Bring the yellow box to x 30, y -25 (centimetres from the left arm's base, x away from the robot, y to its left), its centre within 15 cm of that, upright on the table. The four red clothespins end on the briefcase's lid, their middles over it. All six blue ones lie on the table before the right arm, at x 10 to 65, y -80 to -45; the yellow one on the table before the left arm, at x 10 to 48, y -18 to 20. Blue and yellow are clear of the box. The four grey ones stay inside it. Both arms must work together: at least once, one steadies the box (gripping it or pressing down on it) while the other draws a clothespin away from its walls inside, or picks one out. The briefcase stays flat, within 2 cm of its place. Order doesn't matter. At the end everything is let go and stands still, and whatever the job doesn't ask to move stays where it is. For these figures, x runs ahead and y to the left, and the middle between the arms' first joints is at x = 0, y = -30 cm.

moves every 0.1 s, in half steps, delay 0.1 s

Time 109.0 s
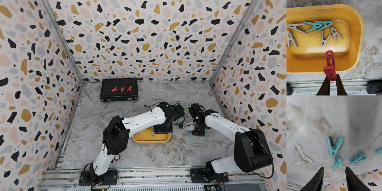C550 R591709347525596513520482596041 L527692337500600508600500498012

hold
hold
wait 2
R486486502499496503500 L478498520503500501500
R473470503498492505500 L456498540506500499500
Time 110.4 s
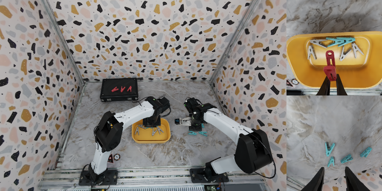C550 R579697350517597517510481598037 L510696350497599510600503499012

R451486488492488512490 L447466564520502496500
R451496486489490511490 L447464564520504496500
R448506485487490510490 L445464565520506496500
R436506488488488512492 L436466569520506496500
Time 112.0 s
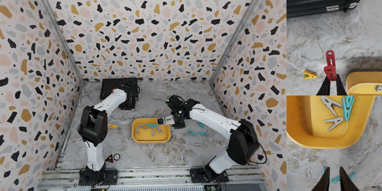C550 R547694352497598517486482598018 L472695382497597525600503499012

R440510497496490510500 L453470572521502498500
R441510499494492511500 L453472574521504498500
R438510498497490512500 L454478576521506498500
R430510499495488513500 L444480583521506498500
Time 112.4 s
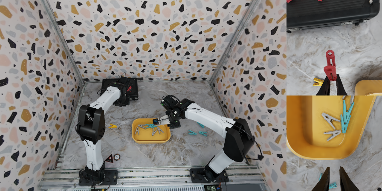C550 R540694353493598518482481597018 L464694389497596529600504499012

R440510497497490512500 L451478575521504498500
R440512497497492512500 L450478576521504498500
R438512498496490510500 L450476578521504498500
R429514497497488512500 L444478587523504497500
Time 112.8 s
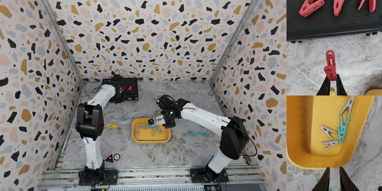C550 R532694353488598518478480595018 L456695397497595532600503499012

R439514500496492510500 L449478574521502498500
R445520497495492509500 L448478572522504500500
R445522497495494509500 L448476577522504500500
R440526497495494509500 L443476585523504499500
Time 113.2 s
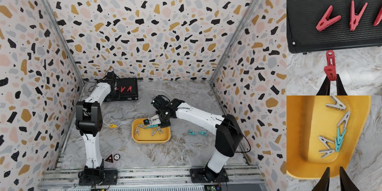C550 R524695354484597518474478594018 L445696407497593536600504500012

R447524494495494509500 L447478575522504500500
R456524495494496507500 L452478566520504500500
R464524496494498507500 L464476559517504499500
R465524495494500507500 L469474559519504498500
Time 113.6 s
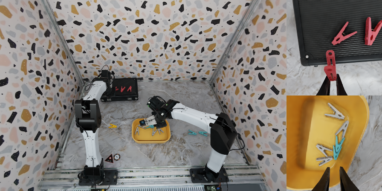C550 R519697355483597518472478593018 L438697414497592539600504499012

R467524494493500505500 L468474553517502499500
R469522494493500505500 L469476546515502500500
R472518495495500504500 L475474543515502500500
R475518493495500504500 L479476537515502500500
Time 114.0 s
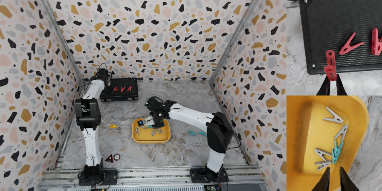C550 R517699355482597518472478593018 L435697417497591541600504499012

R477518492495500504500 L479476533514502498500
R478520494495500504500 L478476535514502498500
R480520493495500504500 L477476538515502500500
R482518494494500502500 L481474536515500500500
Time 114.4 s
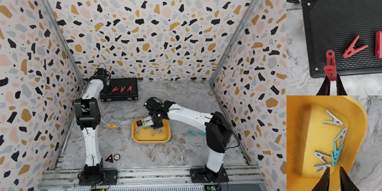C550 R515700355482597518472477593018 L433698419497591542600504499012

R484516494494500502500 L487474530513500501500
R486516493494500502500 L490474528513500499500
R488516492494500502500 L489472526513500499500
R488516492494500502500 L490474524513500499500
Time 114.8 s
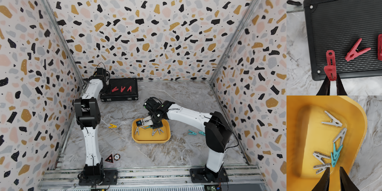C550 R515700355481597518472477593018 L432697420497590543600504499012

R488514492494500502500 L490476522511500500500
R492510492 L491478519511500500500
R496504495 L494482518509500501500
L498492510
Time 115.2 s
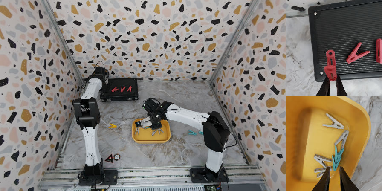C550 R513702354481597516473479594018 L431695422497589546600504499012

L500496504
L501498502
hold
hold
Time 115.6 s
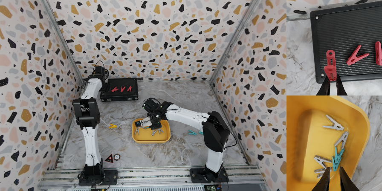C550 R513702354480597516473479594018 L431695423497588547600504499012

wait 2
R495522509501498497500 L501504497
R490544517 L501510497
R486564519499498494500 L501518497
R489568515499498494500 L502524495
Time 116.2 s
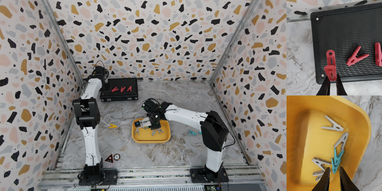C550 R512708356481597515472480594018 L431695423497588548600504499012

R494548511 L501524493
R494536511501498497500 L501522493
R496532510 L500522496
R498532510 L501522493
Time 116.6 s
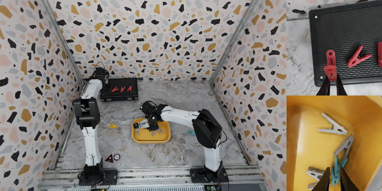C550 R510713357482597514472481594018 L431698423497588548600504499012

R499530507 L501520493
R501526506500498496500 L499520494
R501526506 L500518496
R502524504 L499516494
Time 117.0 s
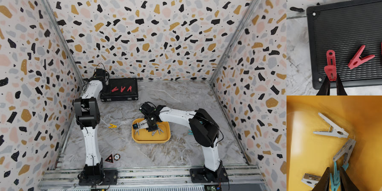C550 R510716357482597514472481594018 L431700423497588548600504499012

R502522506 L499518494
R501520506 L501522491
R501518506 L501518491
R502518506 L501514493
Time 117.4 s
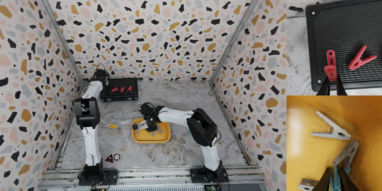C550 R509718358482597514472481594018 L431701423497588548600504499012

R505516502 L501512493
R505516502500500496495 L501512493497500499517
R507516501499500494495 L501512491497502499517
R507514501499498494492 L501512491496502500511
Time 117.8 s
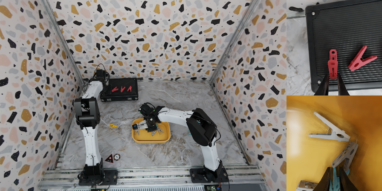C550 R509719358482597514472481594014 L431701424497587548600504499027

R507514501499498494493 L501508491
R507514501499498494495 L498502496
R507512501500500496495 L498502496
R507512501 L498502496
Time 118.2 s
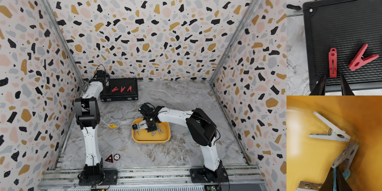C550 R509719358482597514472481594004 L431702423498588548600504498028

R506512499 L500502496
R506512499 L500502496
R506512499
R506512498498500496505
R506512498
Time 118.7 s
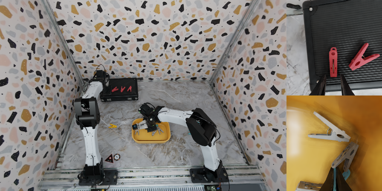C550 R509719358482597514472481594004 L431702423498588547600504498028

R506512498
R506512499
R506512498
R506512498
R506512498
R506512498
R507498497 L500480500502500499513
R511486495 L500462500502500499513
R516458491 L502426488502498499508
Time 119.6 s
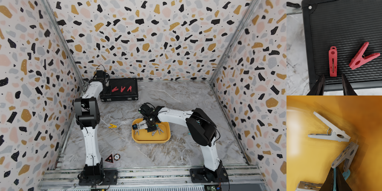C550 R509719358483597514472481594004 L431702421498589545600503498040

R517428488 L500388480
R519400488499502498500 L501384476507498501500
R510370493503504503500 L503388471509500501500
R504354498506508508500 L503404471509500501500
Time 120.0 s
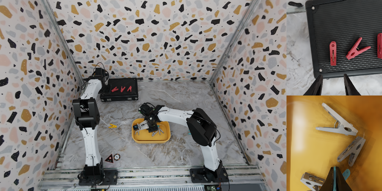C550 R512712356488599511471486595004 L431692417498590544600503498041

R525362502508512509500 L501432482509498501500
R553380501506516508500 L500456489506498499500
R569402499502518504500 L500472496
R585428505502518504500 L500478496
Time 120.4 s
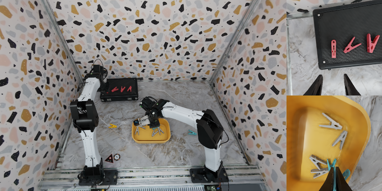C550 R515700357486598514475483595004 L431688416498589546600503498041

R596450505502518504500 L500476496
R601464503502516504500 L499476498
R596466505504514505500 L499476498
R589464510506512508500 L500478500
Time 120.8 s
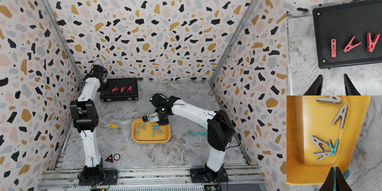C550 R531699358490599513485486598004 L432687416498589546600503498041

R585464510508510508500 L500484500
R583470512508510509500 L500494500
R579474512509508511500
R578480510509508511500 L501504502
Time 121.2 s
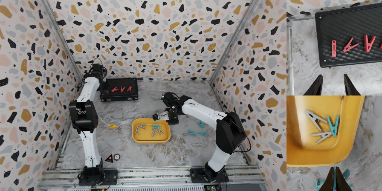C550 R548700360493599513493487599004 L431684416498588547600503498041

R575486512509508511500 L501504502
R571490513509506511500
R569494514509506511500
R567500515511506511500
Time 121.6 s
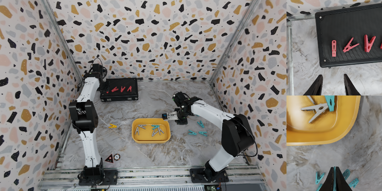C550 R563704362494599512500488599004 L431684416498588547600503499041

R565504514511506511500
R558506514514506512500
R537494515514502512500
R526490515515500511500
